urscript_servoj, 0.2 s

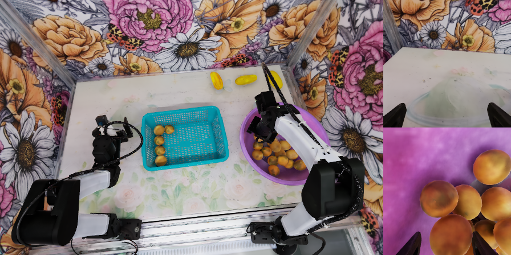R joints 10 105 77 -54 6 40, 365 -258 75, 16 -8 -98, -50 -86 -1, 59. L joints 0 90 20 56 -13 -4, 392 340 116, 95 22 -23, 23 -97 1, 93. Camera 45 4 822, 42 2 -91, 2 -100 -1
servoj([0.1751, 1.8279, 1.3475, -0.9449, 0.1024, 0.6914]) # right
rq_move(94) # right
servoj([0.0034, 1.5705, 0.3519, 0.9803, -0.2351, -0.0686]) # left
rq_move(0) # left

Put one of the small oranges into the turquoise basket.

servoj([0.1696, 1.8304, 1.3349, -0.9331, 0.1022, 0.6835]) # right
rq_move(97) # right
